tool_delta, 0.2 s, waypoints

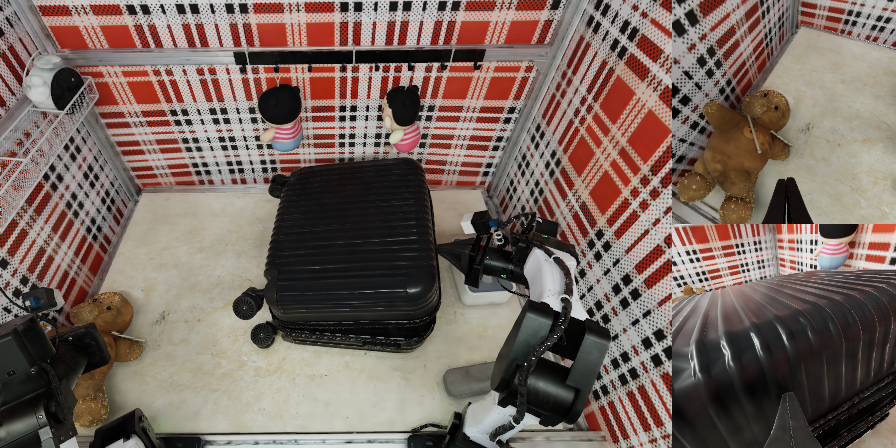R 215 642 460, -86 23 46, 49 6 87, 0. L -441 625 270, -33 62 71, 91 0 42, 0. Camera 885, 0 77 64, 100 1 0

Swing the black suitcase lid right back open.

R563475520510499499500 L500500500500500500500
